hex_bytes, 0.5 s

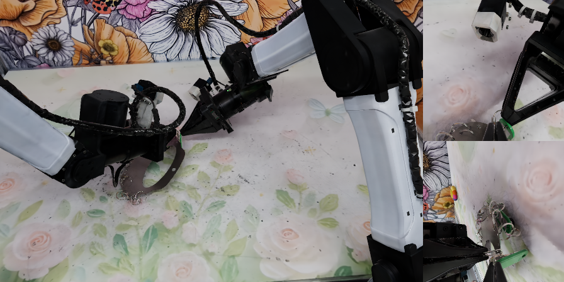R -65 459 495, -84 48 -24, 46 88 14, 1. L -99 455 483, 55 44 70, 83 -19 -53, 3. Camera 512, -1 71 71, 100 2 0

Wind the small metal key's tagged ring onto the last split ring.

80E8127E87F981A804FFF80B8087FD7FF80480AFFF
